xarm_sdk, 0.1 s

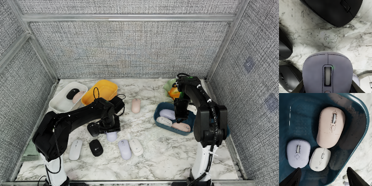R 351 -270 108, -11 8 -99, -99 9 12, 75. L 280 104 58, -1 0 -100, 17 -99 -1, 58. Camera -124 -49 880, 64 -1 -77, -1 -100 0
right.set_servo_cartesian([350.6, -269.5, 108.5, 173.2, 3.7, -95.9])
right.set_gripper_position(689)
left.set_servo_cartesian([279.6, 103.6, 58.1, -179.7, 0.6, 9.8])
left.set_gripper_position(533)

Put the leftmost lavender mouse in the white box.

right.set_servo_cartesian([353.4, -197.7, 124.7, 178.9, 8.1, -65.4])
right.set_gripper_position(795)
left.set_servo_cartesian([309.4, 165.1, 111.8, -177.5, -1.3, 3.6])
left.set_gripper_position(379)
